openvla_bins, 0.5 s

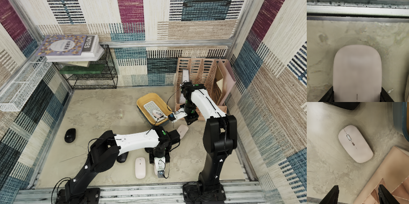R 191 102 867, 2 63 77, -33 -73 60, 54. L 31 330 818, 1 78 63, -100 5 -4, 55. Camera 875, -1 -63 -78

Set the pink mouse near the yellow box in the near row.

128 128 128 128 128 128 149 127 131 131 128 129 128 199
